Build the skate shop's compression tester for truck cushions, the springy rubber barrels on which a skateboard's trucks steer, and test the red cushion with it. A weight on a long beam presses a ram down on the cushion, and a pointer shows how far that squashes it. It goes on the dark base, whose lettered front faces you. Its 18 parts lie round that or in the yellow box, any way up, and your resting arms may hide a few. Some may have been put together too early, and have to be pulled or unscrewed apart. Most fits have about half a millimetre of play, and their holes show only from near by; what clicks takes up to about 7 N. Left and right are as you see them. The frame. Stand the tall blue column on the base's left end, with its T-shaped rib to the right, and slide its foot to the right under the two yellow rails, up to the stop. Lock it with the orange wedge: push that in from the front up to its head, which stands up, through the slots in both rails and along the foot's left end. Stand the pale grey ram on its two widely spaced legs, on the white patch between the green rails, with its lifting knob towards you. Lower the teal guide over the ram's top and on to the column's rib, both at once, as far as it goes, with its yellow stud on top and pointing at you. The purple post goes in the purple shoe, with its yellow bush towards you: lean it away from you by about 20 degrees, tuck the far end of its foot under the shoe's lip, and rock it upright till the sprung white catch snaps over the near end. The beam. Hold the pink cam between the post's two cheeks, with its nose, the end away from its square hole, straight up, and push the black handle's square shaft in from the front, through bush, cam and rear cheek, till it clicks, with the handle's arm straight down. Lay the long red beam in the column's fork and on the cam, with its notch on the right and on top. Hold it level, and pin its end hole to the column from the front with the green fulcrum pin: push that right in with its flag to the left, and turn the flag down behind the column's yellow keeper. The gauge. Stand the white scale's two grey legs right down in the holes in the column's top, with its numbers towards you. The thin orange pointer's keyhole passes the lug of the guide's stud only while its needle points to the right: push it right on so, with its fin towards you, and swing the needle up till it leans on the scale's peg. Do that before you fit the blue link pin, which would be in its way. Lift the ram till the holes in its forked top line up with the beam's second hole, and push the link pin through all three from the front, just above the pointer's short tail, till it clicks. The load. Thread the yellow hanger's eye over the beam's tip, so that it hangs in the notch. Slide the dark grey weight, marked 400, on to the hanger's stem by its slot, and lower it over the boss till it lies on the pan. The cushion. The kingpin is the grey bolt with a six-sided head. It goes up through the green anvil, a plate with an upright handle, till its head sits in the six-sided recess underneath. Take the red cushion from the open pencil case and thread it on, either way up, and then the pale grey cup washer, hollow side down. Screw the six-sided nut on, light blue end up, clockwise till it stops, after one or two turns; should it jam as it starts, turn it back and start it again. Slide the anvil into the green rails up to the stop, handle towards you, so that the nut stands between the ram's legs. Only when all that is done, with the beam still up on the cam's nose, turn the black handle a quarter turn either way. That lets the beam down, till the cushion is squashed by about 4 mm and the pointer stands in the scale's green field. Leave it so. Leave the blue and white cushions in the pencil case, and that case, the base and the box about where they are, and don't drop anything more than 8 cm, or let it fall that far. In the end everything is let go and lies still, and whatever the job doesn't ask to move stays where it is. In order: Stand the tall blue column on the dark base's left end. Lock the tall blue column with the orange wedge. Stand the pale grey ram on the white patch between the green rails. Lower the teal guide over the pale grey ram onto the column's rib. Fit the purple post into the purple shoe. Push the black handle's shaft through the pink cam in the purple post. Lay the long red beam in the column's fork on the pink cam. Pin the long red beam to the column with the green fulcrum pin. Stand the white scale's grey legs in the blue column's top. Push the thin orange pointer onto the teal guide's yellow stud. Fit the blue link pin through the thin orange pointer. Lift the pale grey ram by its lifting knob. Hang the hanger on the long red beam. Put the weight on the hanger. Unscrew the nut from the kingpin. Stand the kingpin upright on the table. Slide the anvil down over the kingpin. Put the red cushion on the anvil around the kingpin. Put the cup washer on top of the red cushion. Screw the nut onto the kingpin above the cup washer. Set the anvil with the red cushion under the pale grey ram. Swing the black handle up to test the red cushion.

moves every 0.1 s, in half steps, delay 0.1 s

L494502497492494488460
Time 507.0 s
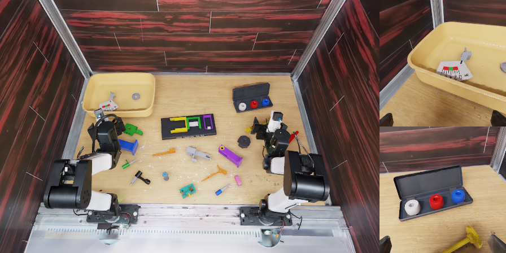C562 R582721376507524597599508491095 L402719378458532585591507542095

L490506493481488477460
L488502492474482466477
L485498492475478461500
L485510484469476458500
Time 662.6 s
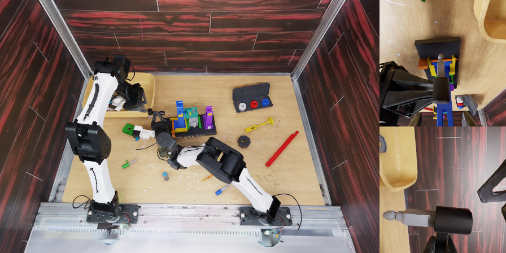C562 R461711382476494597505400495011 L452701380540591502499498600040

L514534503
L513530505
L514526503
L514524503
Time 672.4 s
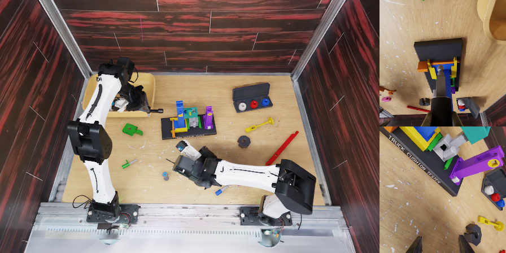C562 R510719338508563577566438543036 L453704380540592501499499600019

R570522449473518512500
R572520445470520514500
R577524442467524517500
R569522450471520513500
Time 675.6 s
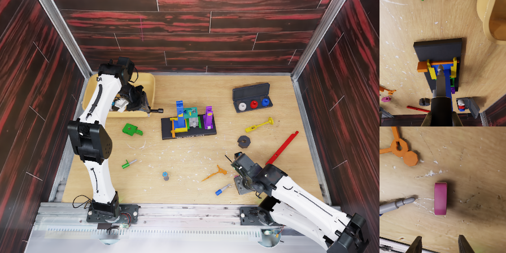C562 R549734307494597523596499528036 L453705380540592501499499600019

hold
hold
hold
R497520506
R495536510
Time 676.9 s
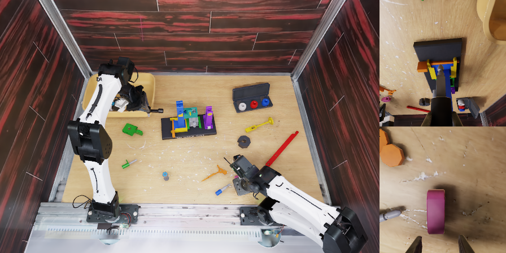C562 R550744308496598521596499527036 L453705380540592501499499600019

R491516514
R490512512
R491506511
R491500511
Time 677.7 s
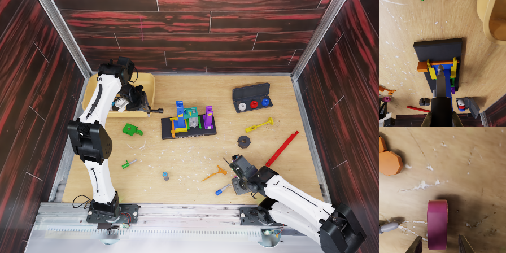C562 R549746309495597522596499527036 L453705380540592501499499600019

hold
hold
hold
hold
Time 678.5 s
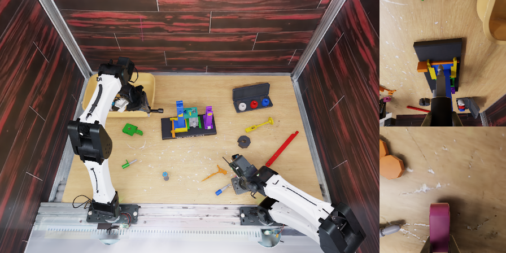C562 R549746310494597522596499527015 L453705380540592501499499600019

R500498500500500500487
R500500500500500500487
R500474500
R500448500 L500500500
R495426510497504503490
R494418520494510508490
R490428531484518515490
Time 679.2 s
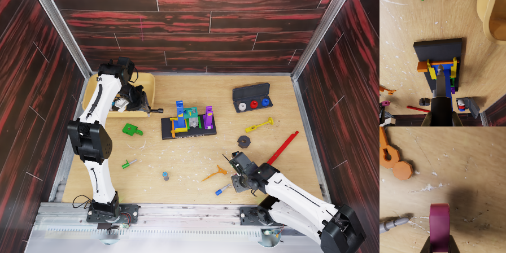C562 R548739311493597523597501526015 L453705380540592501499499600019

R487440536474524519490
R480448540468526524490 L513496491507512510490
R473448541468526527490 L526490481512522519490
R469444543469526531490 L538484473519532529490
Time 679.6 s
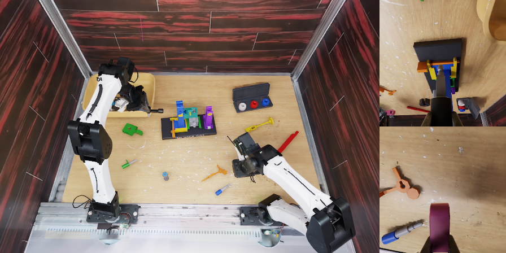C562 R547731319490598515599508511015 L453705380540592501500499600019

R466442542470528533490 L542476469524536532490
R467446541469532531490 L535466470528536534490
R467448538466532531490 L527454473531534534490
R469448537466534531490 L525446474534534534490
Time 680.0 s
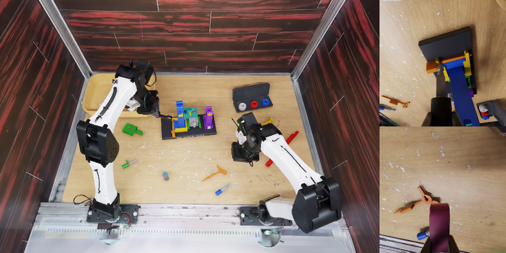C562 R543722330476597503597524492015 L464706375527596500521494597019

R469450540463536531490 L526440476535534533490
R469450537463536531490 L528440477537534531490
R469452537462536530490 L526440478538534533490
R469452537461536531490 L526440478538534533490
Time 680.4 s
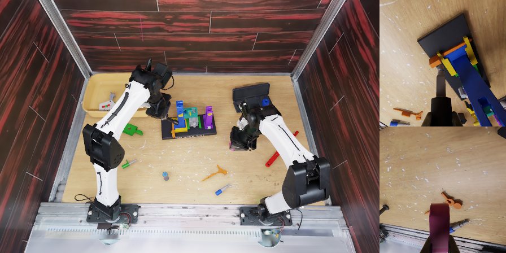C562 R539716339463593494589534471015 L473703370513599508542487590019

R469452537461536531490 L529438481540532531490
R469454537459536532490 L529440484540532531490
R467454535459536532490 L529444487540532531490
R467456535458536531490 L530450489540532531490
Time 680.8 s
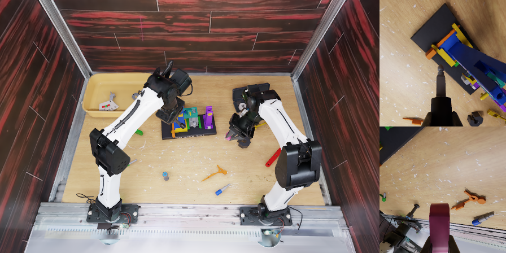C562 R535711348449585488577539450015 L482698364503598521561482577019

R467456538456536532490 L533456491540530534490
R469456540456536532490 L537466496540530534490
R469458540455536534490 L538472500541530536490
R469458540455534534490 L541482503541530536490
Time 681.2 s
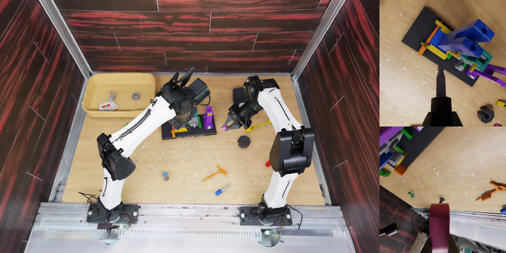C562 R531706357436575485562539432015 L490693360496593535576480562019

R470458541455534534490 L544482506544530533490
R470460544453534535490 L551484511547528530490
R470462544452534536490 L555488515548528529490
R470462547452534536490 L556504516548528529490
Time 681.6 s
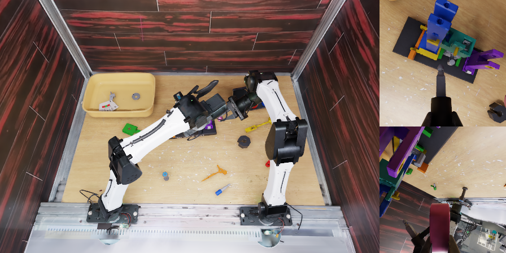C562 R527703366424563484545533417015 L500694356491586551588484544019

R470464547452532536490 L559518517548528529490
R471464548452532536490 L561528520550526528490
R472466550453530538490 L568530524553526525490
R480470535461524531490 L551514526543518517490
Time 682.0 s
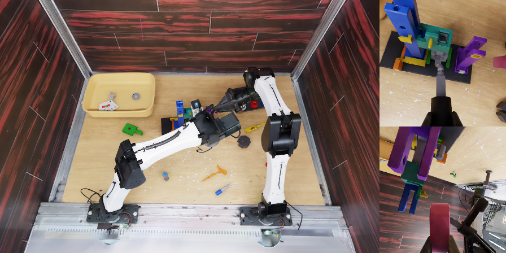C562 R523700375414548486528522407015 L509701355489575565596491526019

R482472533465522530490 L547518527542516513490
R483474535468520530490 L546518529542514510490
R484474542472520529490 L543526526541514512490
R489480532478514523490 L537510520534510507490
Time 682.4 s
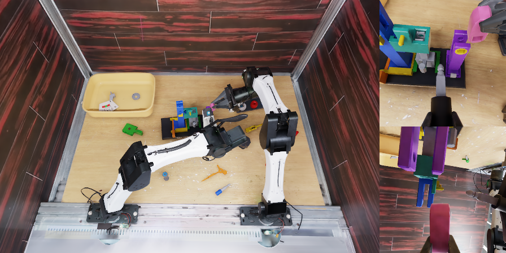C562 R520698380408537488516510402015 L515709356491565576599497515019

R492488527481512520490 L532504523531508504490
R493492522484510518490 L523500525528504501490
R494498520485508516490 L517504528527502503490
R497510514488506514490 L512504527521500502490
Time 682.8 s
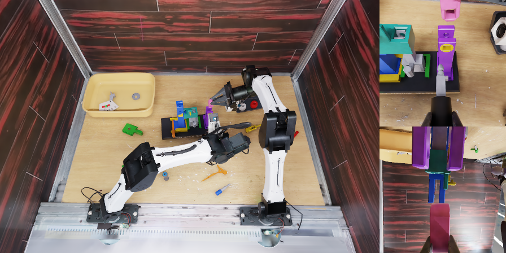C562 R519697384405530491511505401015 L520714358494558581600499508019

R497518508488504511490 L506500527517498501490
R498520504490504509490 L500494527516498499490
R498518504491502508490 L499492525516496499490
R500516503494502508490 L495494529514496501490
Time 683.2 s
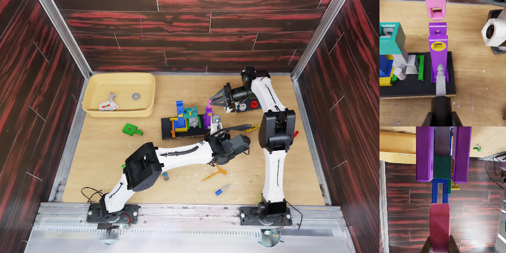C562 R519701385404528492509503400015 L522718359496556583600499506019

R500512503494502508490 L493494531514494501490
R499514501494502508490 L492494529513494502490
R499506501494502508490 L492494524513494502490
R499500501494502508490 L492490518513494502490
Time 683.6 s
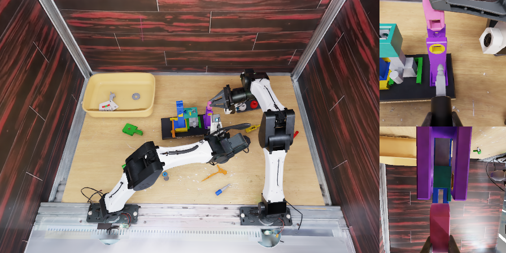C562 R519703385404528492509502400015 L522719361496555583600499506019

R500494500494500508490 L492488518511496500490
R500494500494500508490 L491486517511494500490
R499494499494500508490 L491486517511494500490
R500492500494502508490 L491484514511494500490
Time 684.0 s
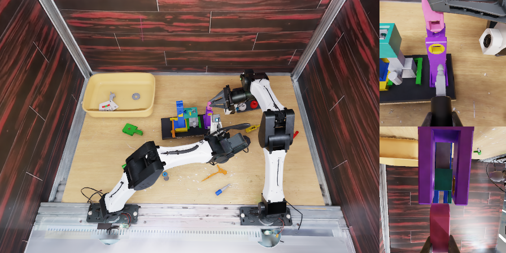C562 R518704385404528492509502400015 L522719362496554584600499506019

R500492500495502507490 L495488510508496500490
R501494499496500504490 L497494506
hold
hold
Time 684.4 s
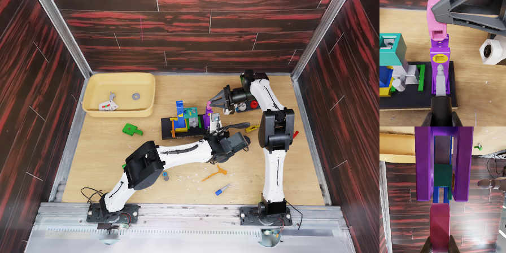C562 R518703385403525492508501400015 L521717363494551586600499508019

hold
hold
hold
hold
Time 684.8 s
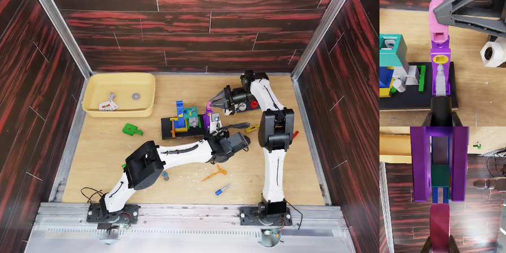C562 R519703385403525492508499400015 L521717363494550586600499508019

hold
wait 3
R500506500498500504490
R503508500498498507490
R503510500498498507490
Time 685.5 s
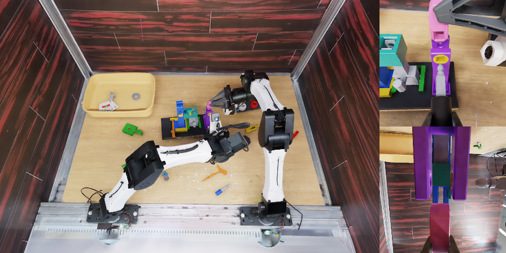C562 R518703385403524492509500400015 L521717363494550586600499508019

R503510500
R502502496
R499496496
R499496496
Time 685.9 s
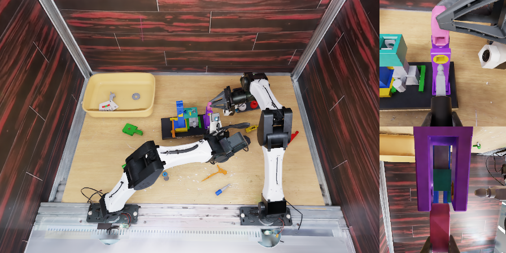C562 R519705385403522491509500400015 L521717363494550586600499508019

R500498497
hold
R500498497
hold
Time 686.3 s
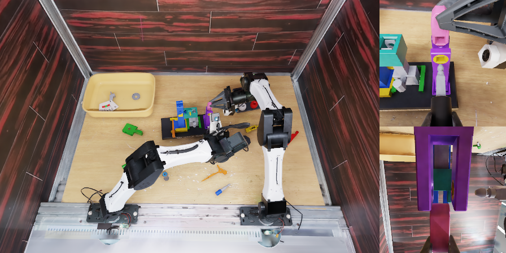C562 R519705385403522491510500400015 L521717363494550586600499508019

hold
hold
hold
hold
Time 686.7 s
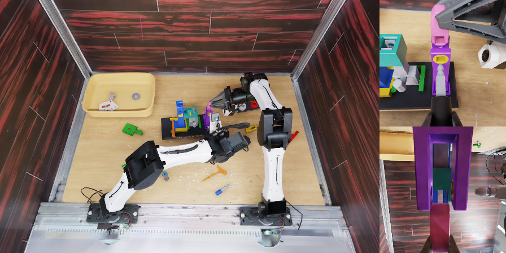C562 R519705385403521491510500400015 L521717363494550586600499508019

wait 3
R500496500
R500496500499498499490
R500496500
R499496501
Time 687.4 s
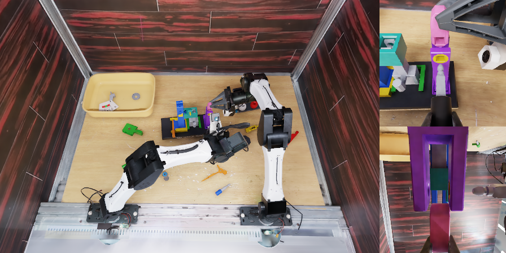C562 R519705385403521490510499400015 L521717363494551586600499508019

R499504501
R499508501
R500508503
R500506503
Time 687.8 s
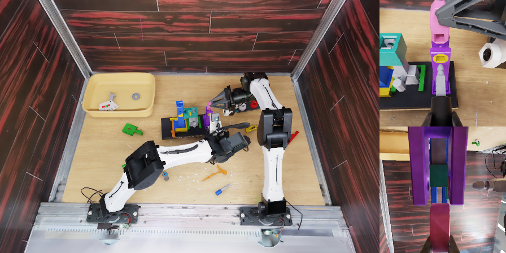C562 R519704385403521490510499401015 L521717363494551586600499508019

hold
hold
hold
hold
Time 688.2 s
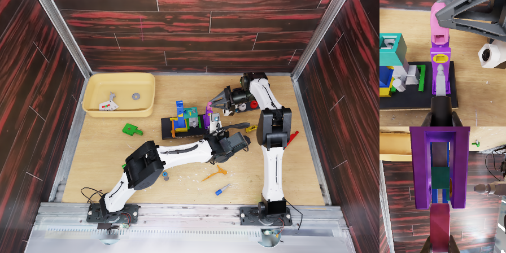C562 R519704385403521490510499401015 L521717363494551586600499508019

hold
R499502499
R499504499
R499506499
R501508499
R500510497
R500512497
R500512497
R499508499
R499506499
R499506499
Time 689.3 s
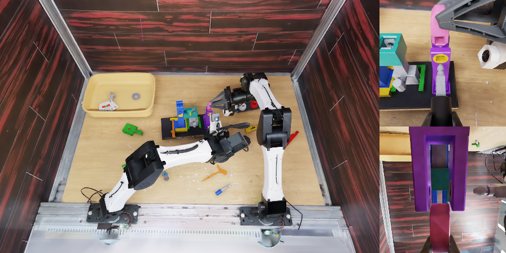C562 R519705385403521490510499401015 L521717363494551586600499508019

R501504499
hold
hold
hold
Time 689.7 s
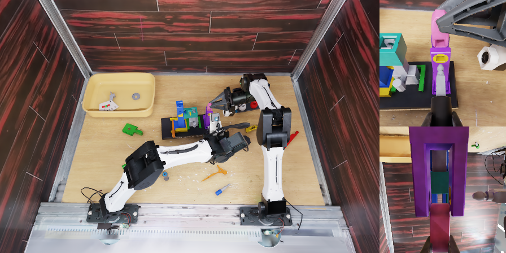C562 R519706385403522490510499401015 L521717363494551586600499508019

R499504499
R499510499500500503490
R500508500
R501508501
R499510501
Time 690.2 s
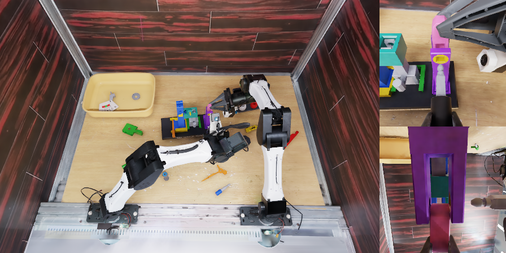C562 R519708385403522490510499401015 L521717363494551586600499508019

R499512501
R499514501
R499516501
R499514501
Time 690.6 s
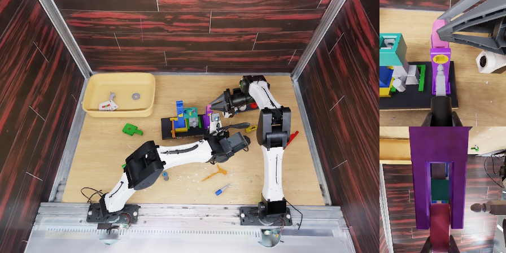C562 R519709385403522490510499401015 L521717363494551586600499508019

R500510503
R500504503
R500504503
R499504501
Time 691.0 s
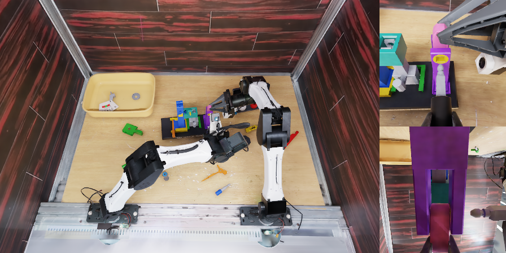C562 R519710385403522490510500401015 L521717363494551586600499508019

R499504501
R499504501
R500504503
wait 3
R500494500
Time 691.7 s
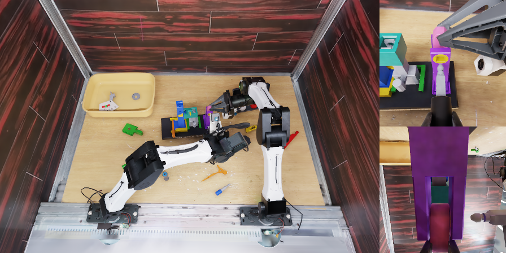C562 R519711385403521490510499401015 L521717363494551586600499508019

R500494500
R500494500
R500496500
R500496500
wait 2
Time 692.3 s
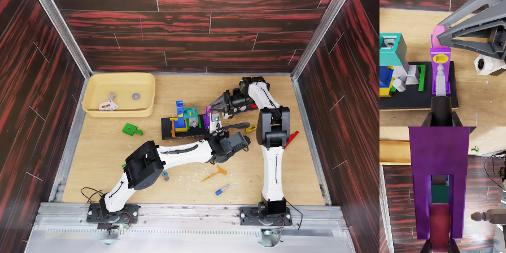C562 R519711385403521490510499401015 L521717363494551586600499508019

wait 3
L500500503
L503500506
L501500510
L502500511
L504500510
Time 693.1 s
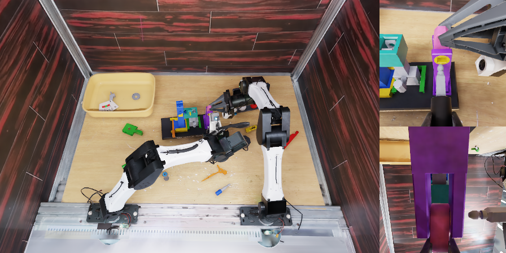C562 R519711385403521490510499401015 L521717364493551586600499508019

L505500506
L508500503
L510500502
L510500502
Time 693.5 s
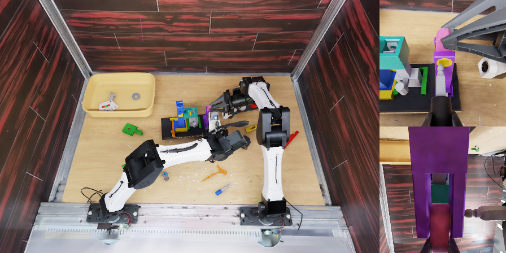C562 R519711385403521490510499401015 L520717365493551586600500509019

L510500502
L510500502
L507500502
L506498500
L506496500
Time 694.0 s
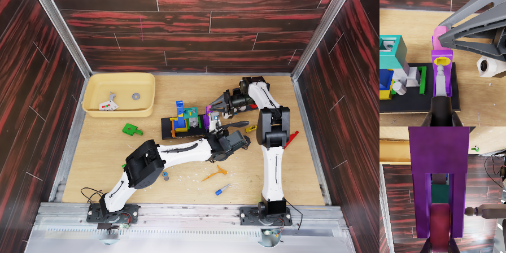C562 R519711385403521490510499401015 L521718365493551586600500508019

L504494502
L503494500
hold
hold
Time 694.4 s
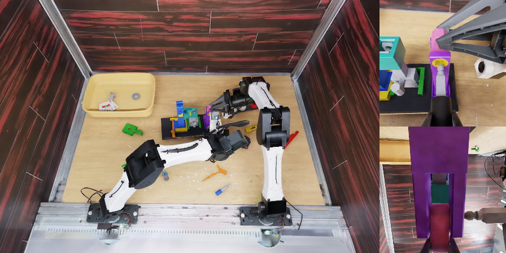C562 R519711385403521490510499401015 L521718365494551586600499508019

hold
L500500500
L500500503
hold
L500500506499498501490
L500502506
L497504506
L493506504
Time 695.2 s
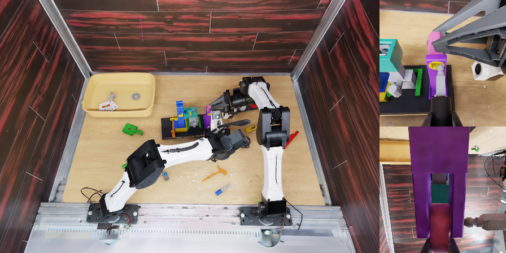C562 R519711385403521490510499401015 L522717366494550586600498508019

L490506504
L491506502
L491506502
L491506502
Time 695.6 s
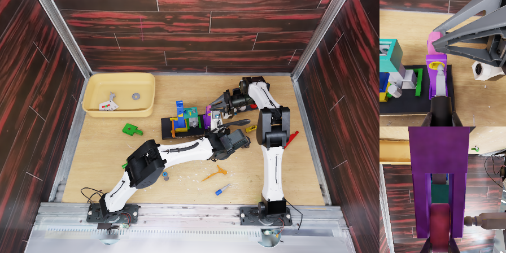C562 R519711385403521490510499401015 L522717366494551586600498508019

L494504503
L497504500
L500504497
hold
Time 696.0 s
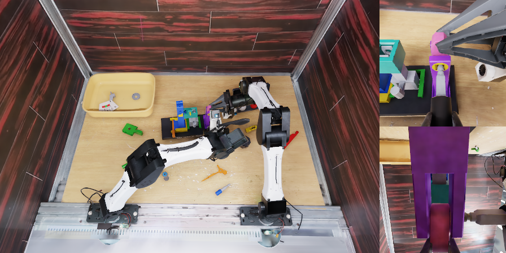C562 R519711385403521490510499401015 L521717366493551586600500509019

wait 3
L500500503
L500500508
L500500511
L499500517
L499498520
L501496521
L500496524
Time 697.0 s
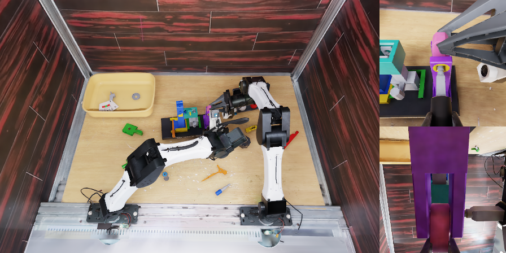C562 R519711385403521490510499401015 L521718367492551585600500509019

L502496523
L503498521
L503498521
L502498526
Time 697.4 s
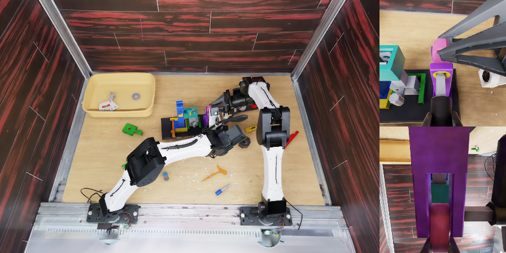C562 R519711385403521490510499401015 L520718370492551586600500509019

L502498526
L501498518
L501498513
L502500509
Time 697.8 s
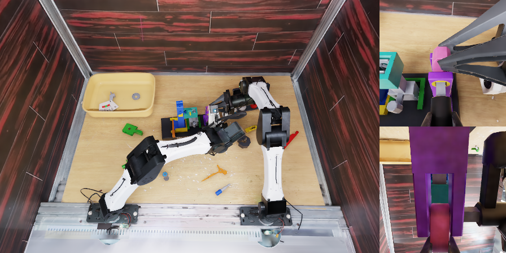C562 R519711385403521490510499401015 L520718372492551586600499509019

L504500507
L504498507
L503500506
L503500506
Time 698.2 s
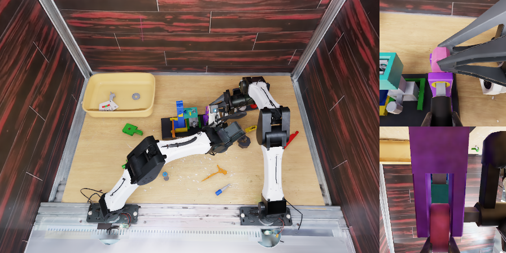C562 R519711385403521490510499401015 L520718372492551586600500509019

L503500503
hold
hold
hold
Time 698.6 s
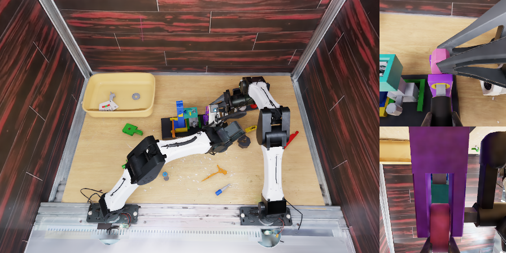C562 R519711385403521490510499401015 L520718373492551586600500509019

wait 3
R497500500
R497500500500500500516
R500500500500500500516
R500500500500500500513
